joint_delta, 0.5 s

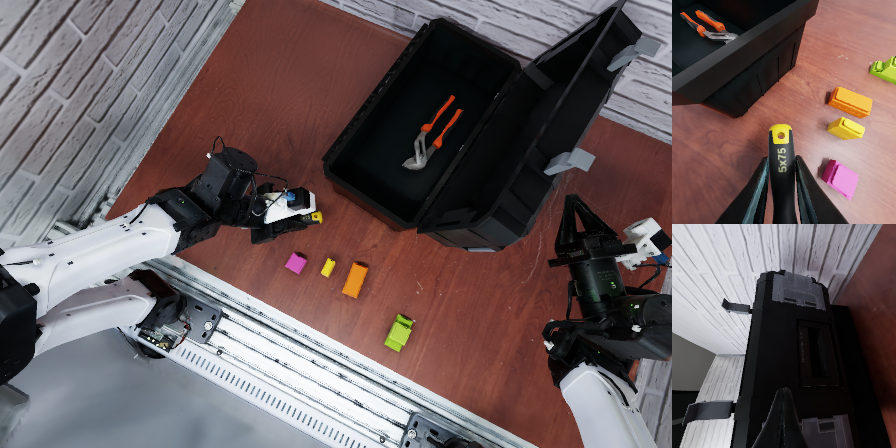R joints -6 90 38 52 -41 90, 434 -245 228, 83 56 -2, -2 0 -100, 0. L joints -14 74 27 -6 31 34, 260 146 65, 37 -63 -68, -86 -52 2, 25. Camera 143 3 754, 20 10 -97, 44 -90 -1

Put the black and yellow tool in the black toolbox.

L350488711372280248475
